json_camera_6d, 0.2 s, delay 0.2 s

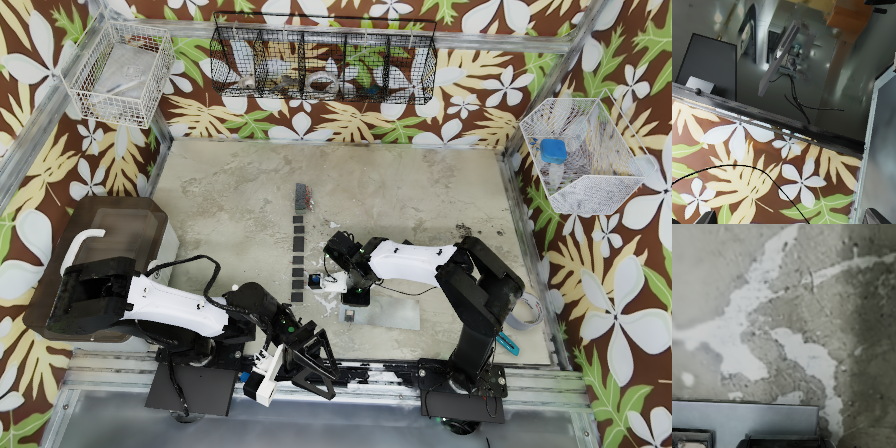R 37 188 952, -15 50 85, 5 -86 51, 28. L -9 262 607, 68 53 -50, -11 75 65, 64. Camera 926, 2 -52 -85
{"right": {"position": [0.037, 0.188, 0.952], "rotation": [-0.986, -0.126, -0.105, 0.054, -0.857, 0.513], "gripper": 0.028}, "left": {"position": [-0.009, 0.262, 0.607], "rotation": [-0.721, 0.393, -0.570, -0.108, 0.750, 0.652], "gripper": 0.064}}

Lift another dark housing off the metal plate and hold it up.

{"right": {"position": [0.014, 0.102, 0.851], "rotation": [-0.784, -0.499, -0.369, 0.269, -0.809, 0.522], "gripper": 0.015}, "left": {"position": [-0.011, 0.141, 0.679], "rotation": [-0.381, 0.613, -0.692, 0.042, 0.759, 0.650], "gripper": 0.065}}
